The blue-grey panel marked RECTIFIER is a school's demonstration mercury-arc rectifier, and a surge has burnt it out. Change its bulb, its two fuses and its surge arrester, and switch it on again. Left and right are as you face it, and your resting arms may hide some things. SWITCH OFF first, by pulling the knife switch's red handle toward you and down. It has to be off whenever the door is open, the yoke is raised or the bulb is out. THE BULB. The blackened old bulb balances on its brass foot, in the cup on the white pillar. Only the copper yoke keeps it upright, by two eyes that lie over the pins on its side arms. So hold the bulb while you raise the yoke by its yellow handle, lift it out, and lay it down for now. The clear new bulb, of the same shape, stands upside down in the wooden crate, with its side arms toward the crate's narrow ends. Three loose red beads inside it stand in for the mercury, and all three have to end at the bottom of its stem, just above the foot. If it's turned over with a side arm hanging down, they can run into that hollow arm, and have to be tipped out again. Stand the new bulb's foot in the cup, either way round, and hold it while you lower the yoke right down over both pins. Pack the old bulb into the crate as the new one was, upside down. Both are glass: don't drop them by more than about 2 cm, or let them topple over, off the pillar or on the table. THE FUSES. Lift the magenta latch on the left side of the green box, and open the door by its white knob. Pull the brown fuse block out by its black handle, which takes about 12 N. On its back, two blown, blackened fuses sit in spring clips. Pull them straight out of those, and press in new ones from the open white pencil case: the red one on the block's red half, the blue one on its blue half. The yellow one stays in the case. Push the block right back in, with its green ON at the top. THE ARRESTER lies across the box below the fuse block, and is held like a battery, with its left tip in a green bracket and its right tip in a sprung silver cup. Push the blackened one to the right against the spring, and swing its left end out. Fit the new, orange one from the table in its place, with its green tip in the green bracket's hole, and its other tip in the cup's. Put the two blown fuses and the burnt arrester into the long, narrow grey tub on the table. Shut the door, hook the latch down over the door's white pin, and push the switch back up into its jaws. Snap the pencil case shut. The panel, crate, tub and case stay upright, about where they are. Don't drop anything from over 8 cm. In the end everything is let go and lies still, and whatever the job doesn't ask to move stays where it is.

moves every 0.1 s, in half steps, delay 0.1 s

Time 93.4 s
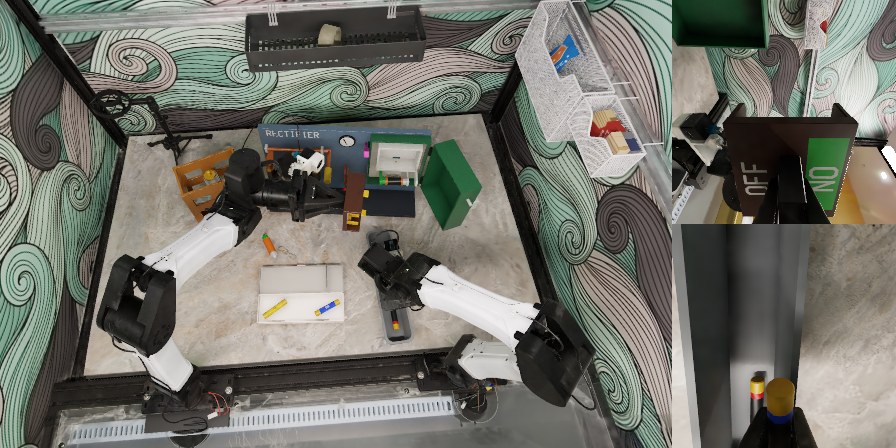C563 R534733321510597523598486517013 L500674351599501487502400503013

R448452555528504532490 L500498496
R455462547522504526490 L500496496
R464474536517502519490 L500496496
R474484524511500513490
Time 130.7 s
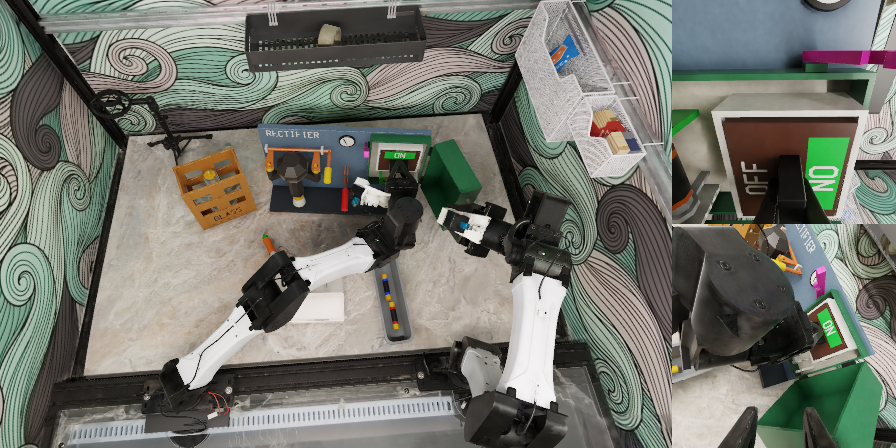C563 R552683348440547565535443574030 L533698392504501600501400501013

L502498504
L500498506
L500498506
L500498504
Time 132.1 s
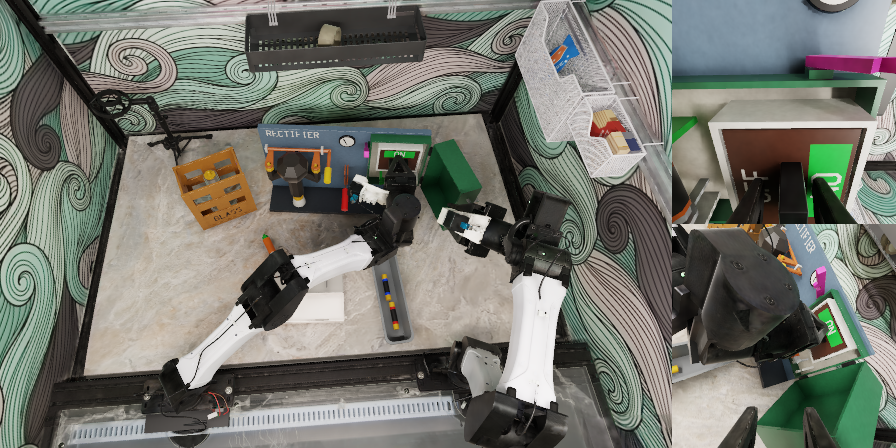C563 R552683348440547565535443574030 L533699393505501600502400501035

L507494488
L507494488
L505494458
L503496428
L499484418502502494500
L492480403502506498500
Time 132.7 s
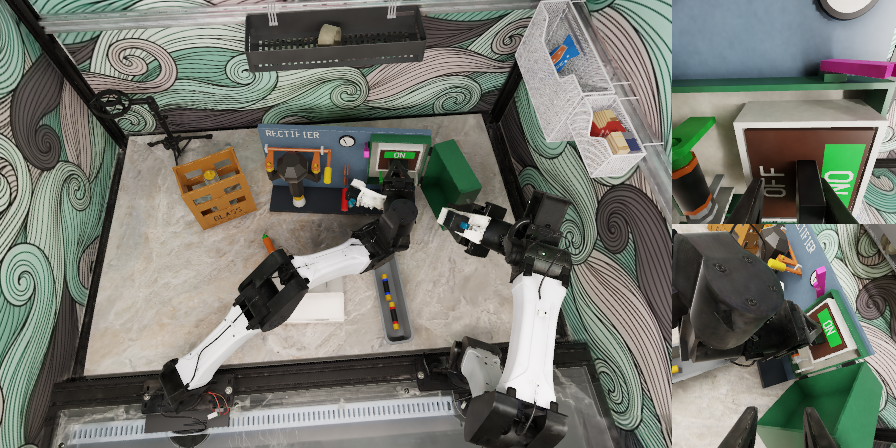C563 R552683348440547565535443574030 L531701390506502600503400502036

L485484399504512500500
L483484421504510500500
L468468440508518499536
L451450453512526497536
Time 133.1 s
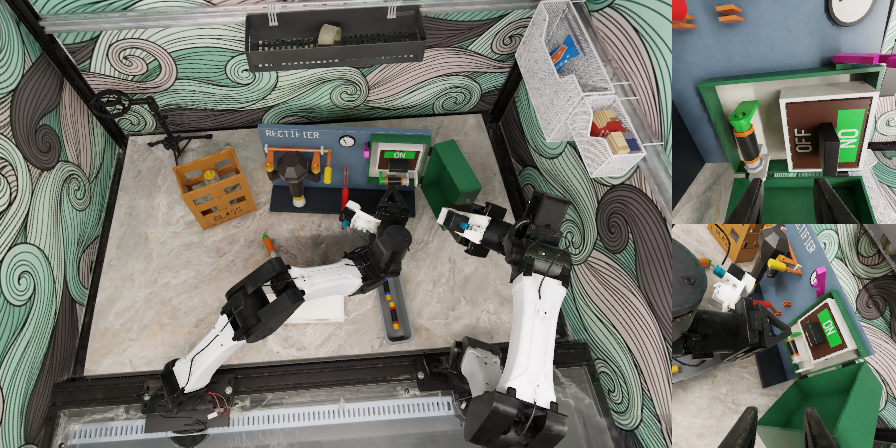C563 R552683348440547565535443574030 L529708377511506599511401505044

L449444459512526497519
L448434462514530495500
L451440459514536497500
L459452457512534499500
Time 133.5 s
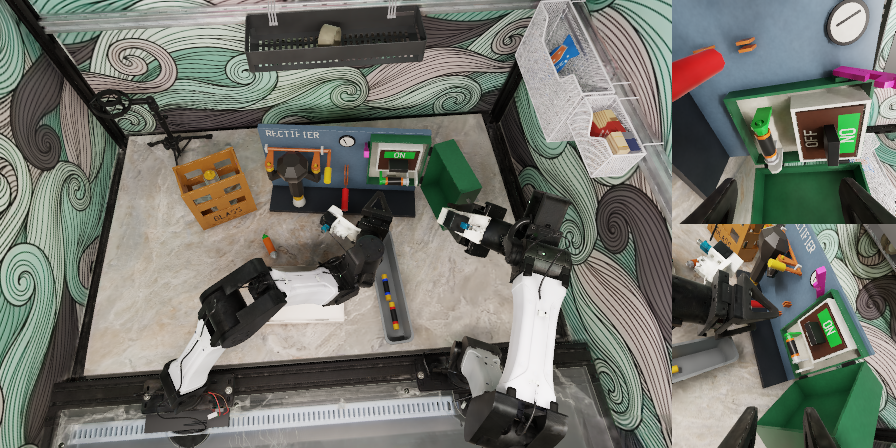C563 R552683348440547565535443574030 L518709371523508597519402504071

L459454455512536499500
L459456453512540501500
L463460455512536501500
R487514513505506490500 L459458455514536501500
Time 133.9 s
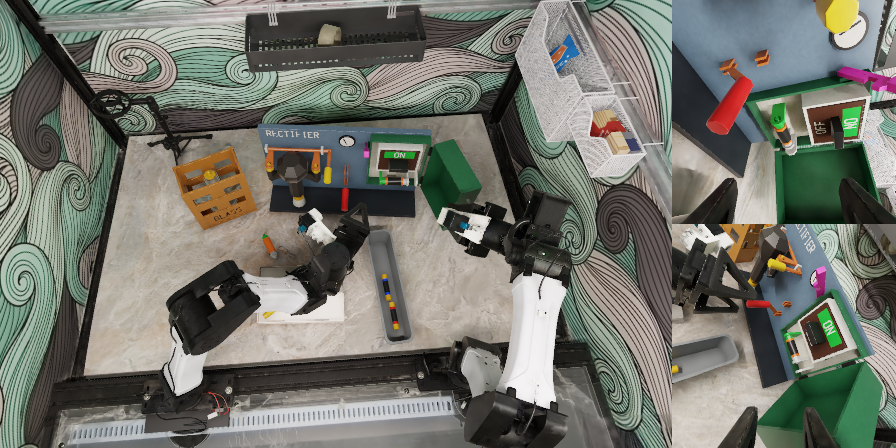C563 R552683348440547565535443574030 L508712365538512592527404502071

R476528526509512481500 L459458451514540501500
R474528528511514479500 L463462453512536501500
R483520541518522475500 L461458453512538501500
R493516552522528471500 L461458451514542503500
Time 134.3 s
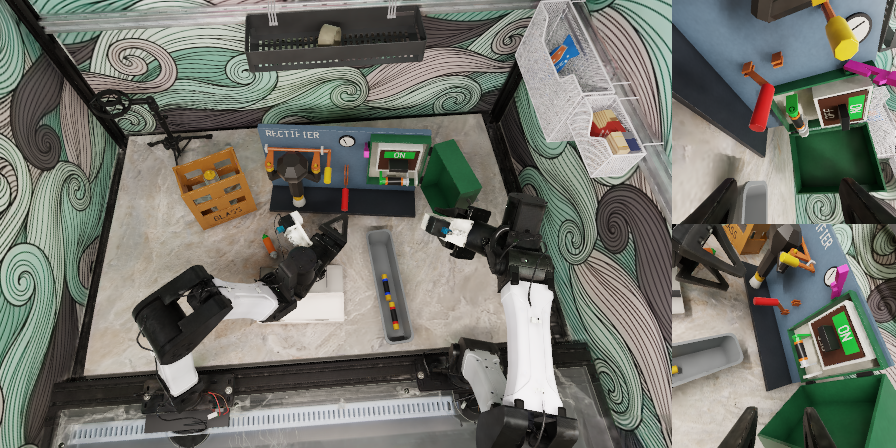C563 R547688349443550565531440573030 L498713360550516585534406498071

R495516548522526475500 L463464451512538503500
R497514552524530474500 L459464451510540505500
R498512558526532472500 L457468447508544507500
R497506552526528476500 L459478449506540506500
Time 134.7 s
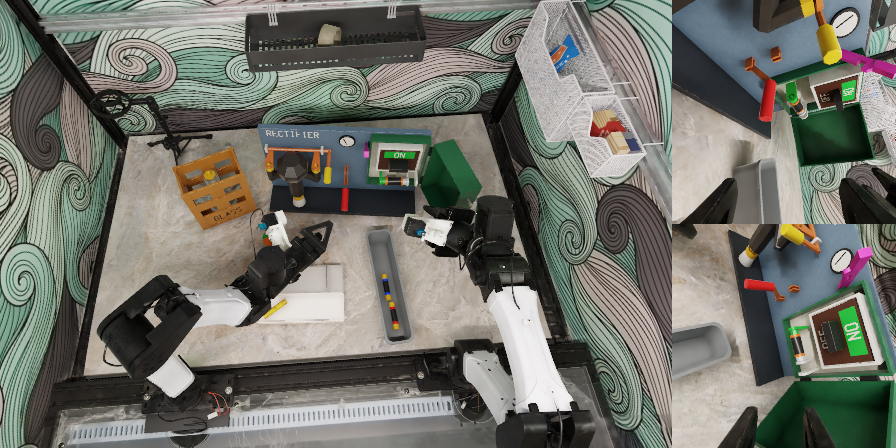C563 R543694354455553572527431568030 L489712355563518576537407492071

R498510558526530476500 L457482447501542508500
R502514564528532474500 L456488441497546510500
R498510560526528476500 L456488445497542510500
R498512564528528476500 L454488441495544512500
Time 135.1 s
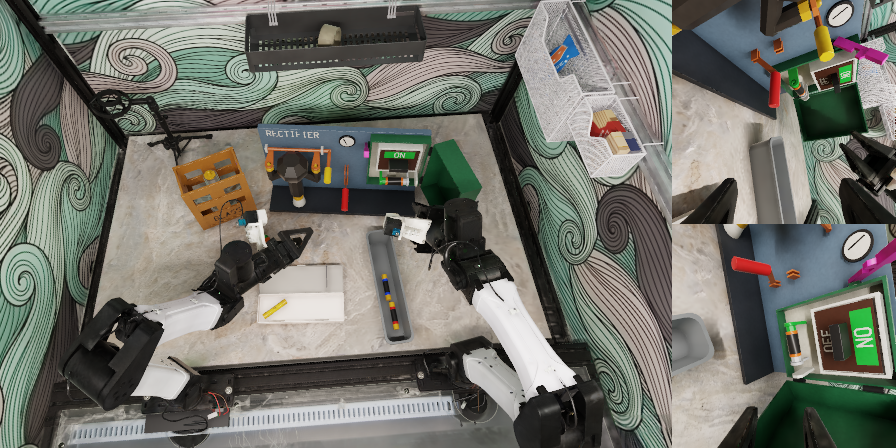C563 R539700359467553578522424562030 L479711351572522566539409488071

R499508570532528474500 L454496435491548513500
R498508566532526476500 L454502437489544513500
R497510570532524474500 L454502439489546509500
R497506576536524474500 L458500441487548507500
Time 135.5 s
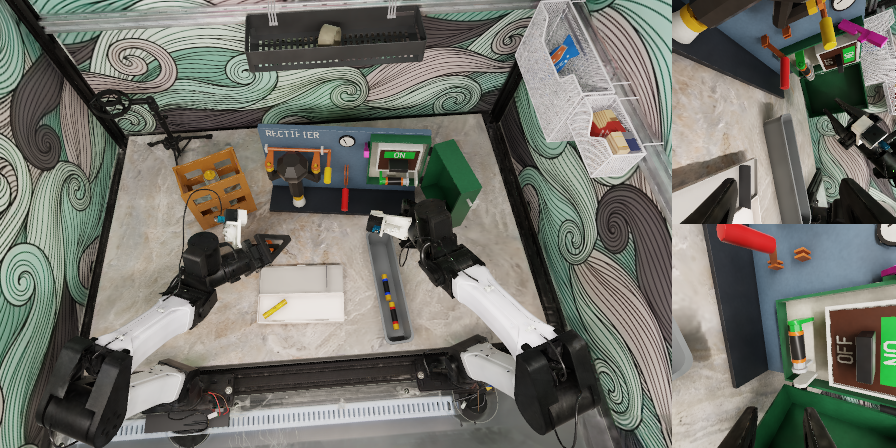C563 R536709368482553583515418555030 L466710345580530552543411486071

R495502572534522476500 L461496451492544505500
R495506572534522476500 L467502454492542499500
R493504576536520476500 L471514456488542495500
R493500574534520476500 L472522462486538493500
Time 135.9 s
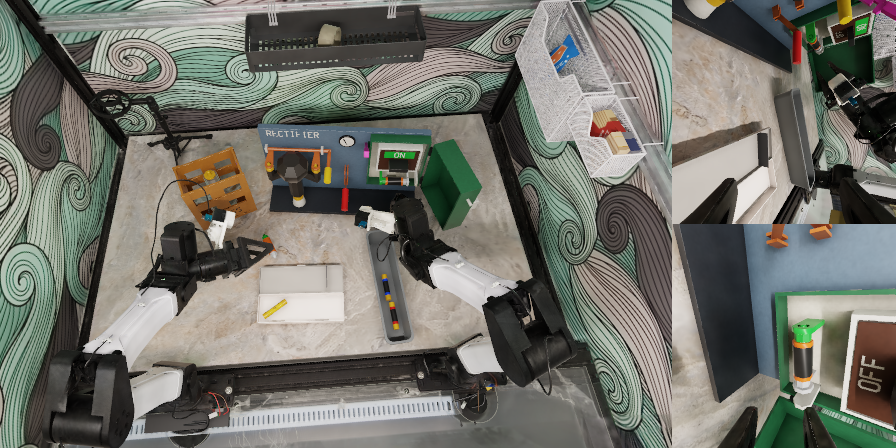C563 R534718377496548588507412548030 L457712341586537537544411487071

R494478556531514486500 L474538472483536489500
R495446540530510494500 L478542476483534485500
R496436528528506502500 L481542483485530483500
R497448520520506501500 L489534483489524481500
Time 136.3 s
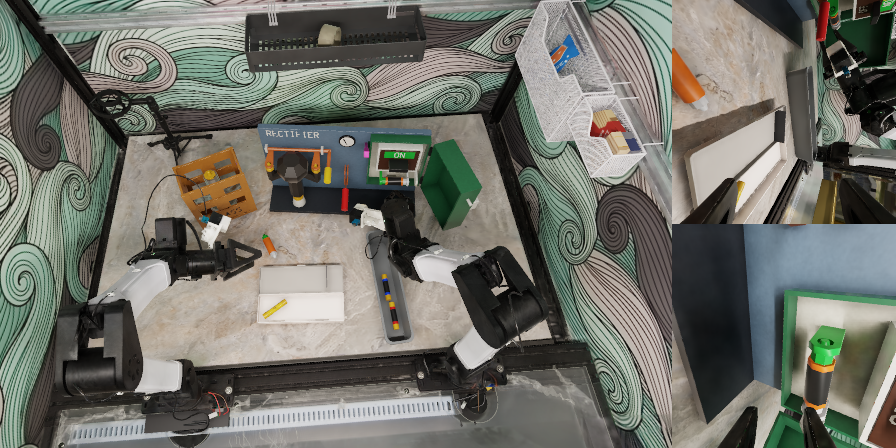C563 R534723383504542591501409542030 L450721340590538520539408494071

R495458516516504501500 L497520486493520482500
R495464514514504501500 L501512490495514484500
R495468512512502501500 L500506496495512486500
R498480506506502500500 L502502496497508486500
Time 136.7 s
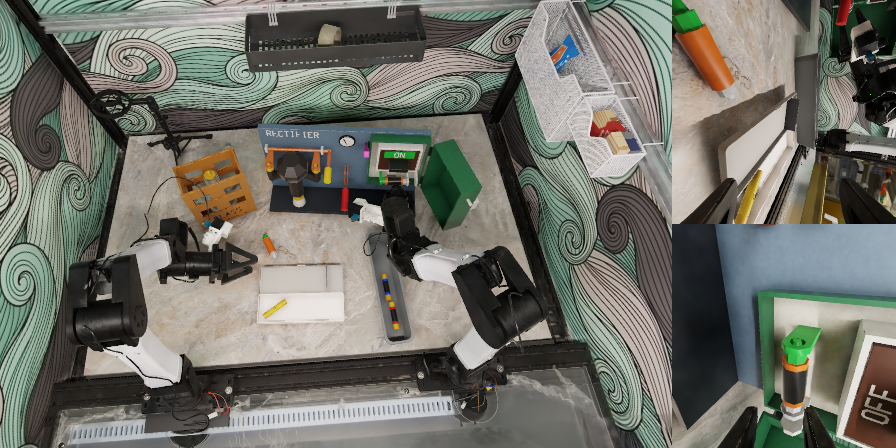C563 R534719384505537593502407537030 L447728339594533511534406498071

R500492502 L502500498497506488500
L502500496495506488500
L502500498495504488500
L502502500493504487500
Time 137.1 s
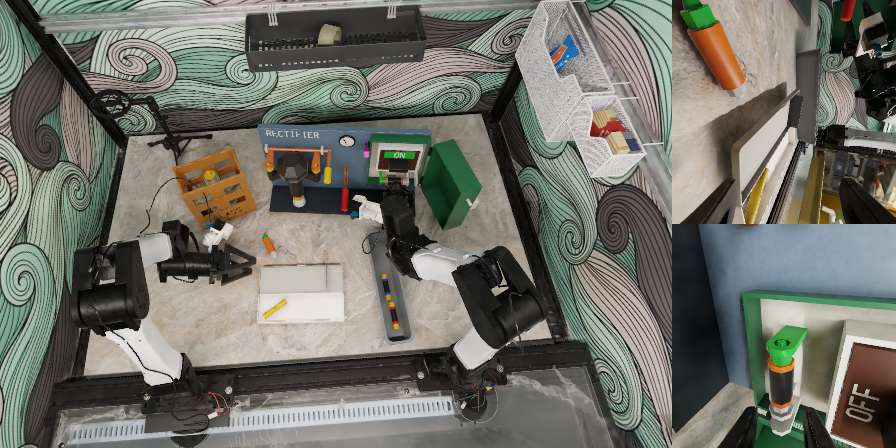C563 R533717385506535594502406535030 L446731340595531507531405498071

L504500498493504489500
L504494498495502492500
L506488498497502492500
L506486496497500492500
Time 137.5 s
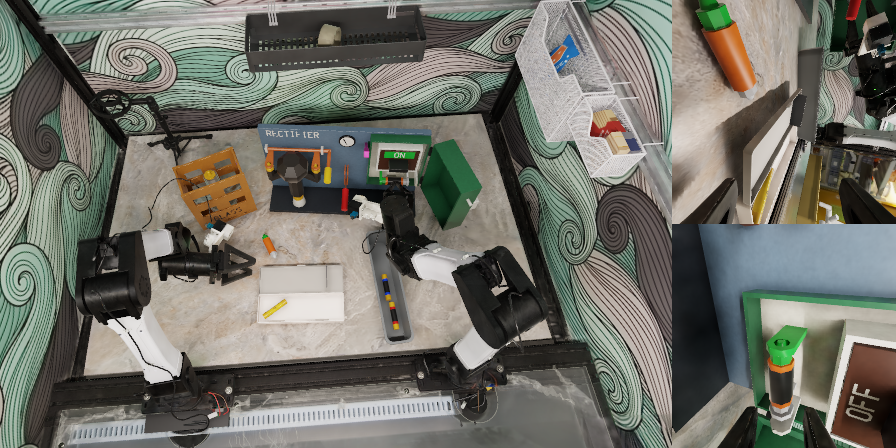C563 R533717385506535594502406535030 L446733340596529505529404500071

L506486498496500494500
L506488498496500494500
L506488498496500494500
L506490498496500494500
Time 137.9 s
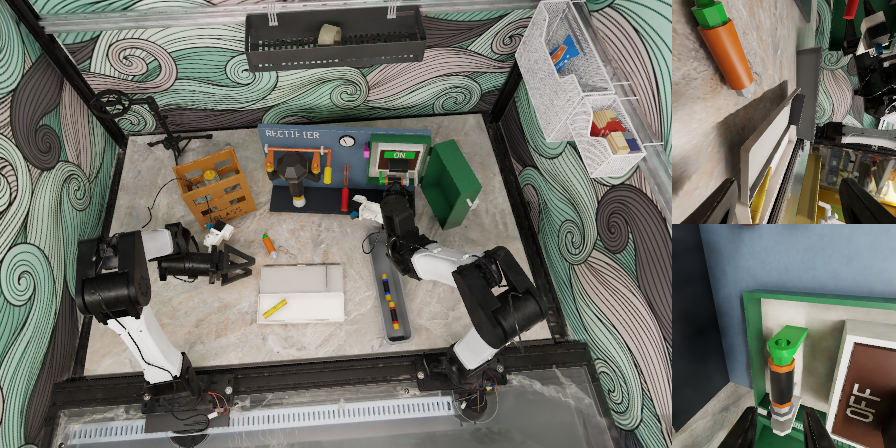C563 R534717385506535594502406535030 L446732340596528505528404500071

L506494500
L504496498
hold
hold
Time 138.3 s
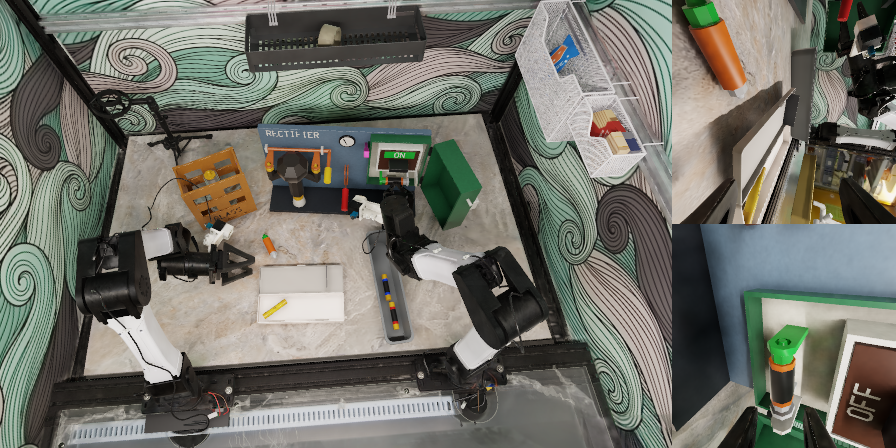C563 R534717385506535593502406535030 L446731340596526505526403501071

hold
hold
R501504516
R502510532
R503516542
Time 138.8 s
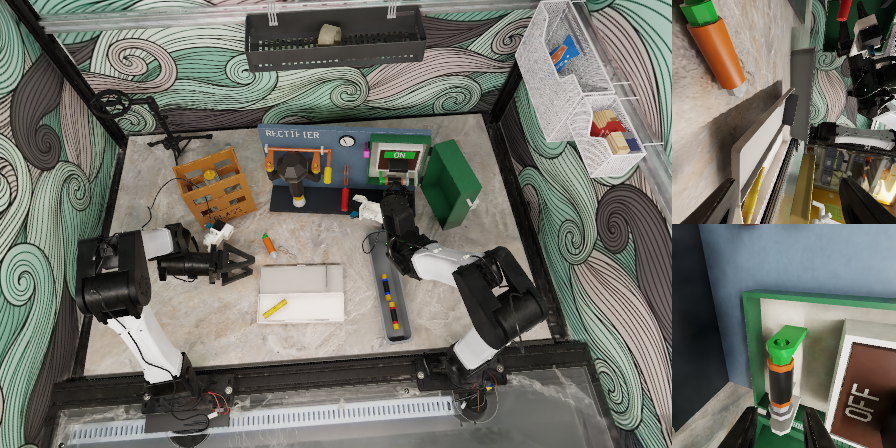C563 R533716386506534594502406534030 L446731340596526505526403502071

R505530546
R507532541
R505526538
R502516526
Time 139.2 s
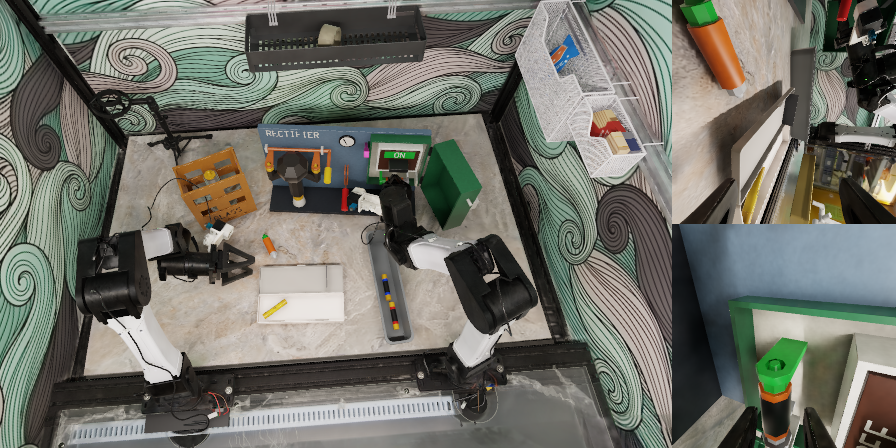C563 R533718391507535593503406535030 L446731340596526505526403501071

R501514516
R501512510
R503512508
R503510508
